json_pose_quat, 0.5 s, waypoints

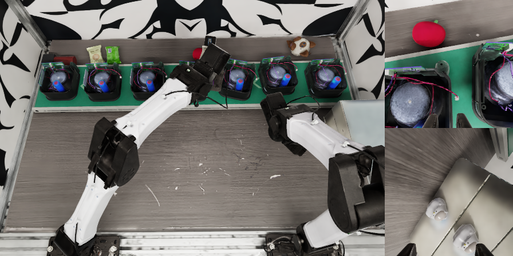R 300 -362 86, 17 -72 -68, 54 -51 67, 50. L 504 -54 126, 65 -11 -75, -19 -98 -2, 16. Camera -17 -20 881, 41 2 -91, -1 -100 -2
{"right": {"position": [0.300, -0.362, 0.086], "rotation": [0.400, 0.867, 0.293, -0.040], "gripper": 0.050}, "left": {"position": [0.504, -0.054, 0.126], "rotation": [0.024, 0.931, -0.090, 0.353], "gripper": 0.016}}

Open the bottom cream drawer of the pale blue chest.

{"right": {"position": [0.294, -0.354, 0.071], "rotation": [0.429, 0.893, 0.093, 0.093], "gripper": 0.051}, "left": {"gripper": 0.017}}
